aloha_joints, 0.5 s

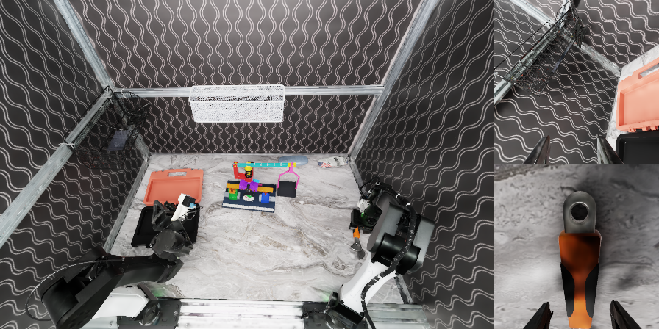R joints -30 110 72 -51 -2 -14, 302 -473 27, 2 2 -100, -27 -96 -2, 52. L joints -37 80 13 81 -72 70, 295 285 220, 81 59 8, 38 -42 -83, 43. Camera -82 -44 870, 66 4 -75, 3 -100 -3
[-0.654, 1.388, 0.232, 1.422, -1.261, 1.219, 0.46, -0.519, 1.922, 1.264, -0.888, -0.034, -0.245, 0.55]

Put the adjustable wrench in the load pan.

[-0.654, 1.388, 0.232, 1.422, -1.261, 1.219, 0.46, -0.523, 1.934, 1.225, -0.840, -0.042, -0.240, 0.56]
